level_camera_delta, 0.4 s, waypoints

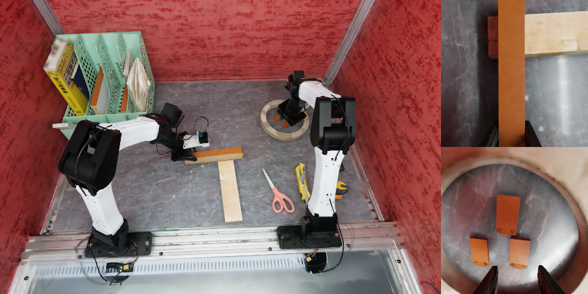R 289 817 644, 0 99 16, 59 14 -80, 37. L -91 797 463, 54 84 2, 5 -1 -100, 22. Camera 848, 1 85 53, 100 -1 0

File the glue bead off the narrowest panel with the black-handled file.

R510452493504493498505 L500500500500500500478
